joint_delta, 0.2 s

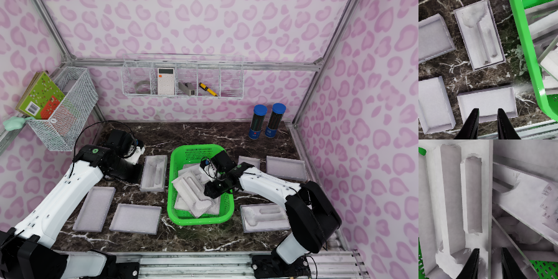R joints 34 91 57 -32 -19 3, 262 -55 95, 13 47 -87, 60 -74 -31, 24. L joints -17 79 76 -68 0 1, 284 215 207, 31 -10 -95, -30 -95 0, 22. Camera -109 -32 876, 64 -4 -77, -5 -100 1

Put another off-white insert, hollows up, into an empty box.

R498500476535484511501 L500500500500500500501
